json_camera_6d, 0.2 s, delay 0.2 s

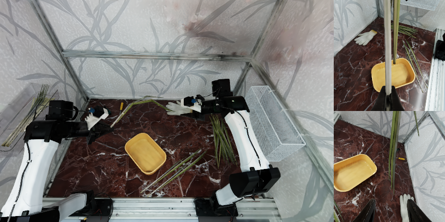R 76 -6 690, -83 8 56, 6 -97 24, 44. L -239 77 642, 75 6 65, 44 69 -57, 6. Camera 895, 3 -64 -77
{"right": {"position": [0.076, -0.006, 0.690], "rotation": [-0.560, -0.235, -0.794, 0.064, -0.968, 0.241], "gripper": 0.044}, "left": {"position": [-0.239, 0.077, 0.642], "rotation": [0.489, -0.721, -0.492, 0.440, 0.690, -0.574], "gripper": 0.006}}

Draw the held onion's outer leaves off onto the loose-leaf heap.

{"right": {"position": [0.076, -0.006, 0.690], "rotation": [-0.559, -0.234, -0.795, 0.064, -0.968, 0.241], "gripper": 0.045}, "left": {"position": [-0.237, 0.074, 0.638], "rotation": [0.478, -0.711, -0.516, 0.426, 0.701, -0.572], "gripper": 0.004}}
